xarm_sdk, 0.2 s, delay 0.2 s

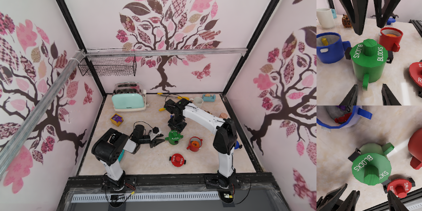R 275 -46 135, -4 4 -100, -61 -79 -1, 48. L 252 42 72, 20 -93 -30, -98 -22 4, 33. Camera -139 68 879, 65 0 -76, -2 -100 -1
right.set_servo_cartesian([274.6, -45.9, 134.8, -179.4, 3.2, -37.8])
right.set_gripper_position(426)
left.set_servo_cartesian([252.0, 42.3, 71.6, 172.5, -72.4, -70.3])
left.set_gripper_position(299)

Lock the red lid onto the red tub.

right.set_servo_cartesian([274.5, -45.8, 134.8, -179.4, 3.2, -37.8])
right.set_gripper_position(429)
left.set_servo_cartesian([213.9, 51.3, 91.1, 156.1, -58.6, -45.5])
left.set_gripper_position(423)
